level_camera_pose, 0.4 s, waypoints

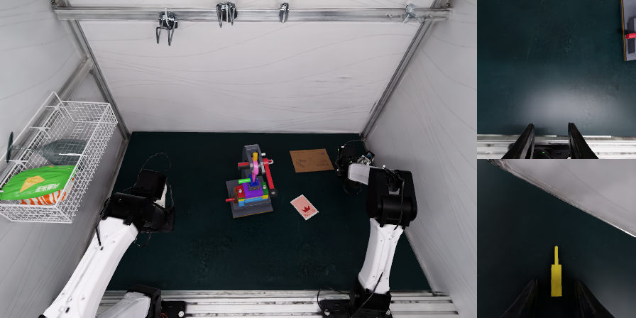R 500 862 622, 58 71 40, 57 0 -82, 40. L -219 697 333, -1 94 34, 100 0 2, 40. Camera 877, 1 77 64, 100 -1 0
R625715406558571540557500418040 L445674333499594534600500502040

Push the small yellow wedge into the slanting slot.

R625715406558571540557500418000 L445674333499594533600500502040
